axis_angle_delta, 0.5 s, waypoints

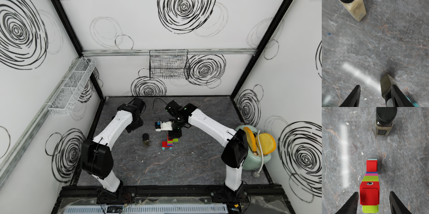R 282 9 163, 0 32 -95, 100 0 0, 48. L 333 234 159, 24 18 -95, 58 -81 -1, 49. Camera -125 65 894, 65 0 -76, -1 -100 0

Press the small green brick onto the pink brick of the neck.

right position: -0.5 -0.4 2.5; rotation: -0.49 0.87 0.06 1.4; gripper: 4.9
left position: 0.0 0.0 0.0; gripper: 4.9
